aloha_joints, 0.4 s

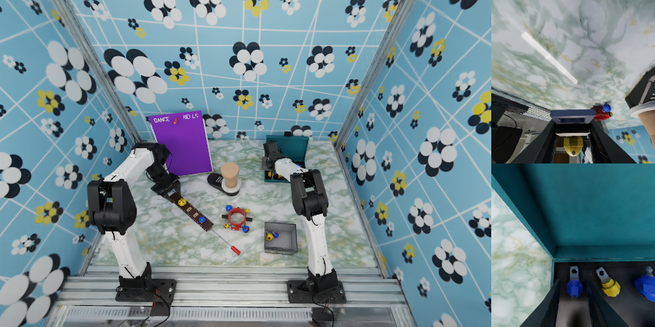R joints 16 134 100 -17 12 15, 574 -179 28, 63 -3 -78, -6 -100 0, 37. L joints -2 113 96 -85 17 -52, 322 247 115, -23 -28 -93, 79 -62 -1, 40. Camera -110 -53 880, 63 1 -78, 1 -100 0
[-0.028, 1.974, 1.668, -1.480, 0.292, -0.909, 0.43, 0.276, 2.344, 1.743, -0.304, 0.204, 0.257, 0.39]

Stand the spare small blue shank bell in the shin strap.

[-0.028, 1.974, 1.668, -1.480, 0.292, -0.909, 0.00, 0.276, 2.341, 1.725, -0.297, 0.200, 0.253, 0.00]
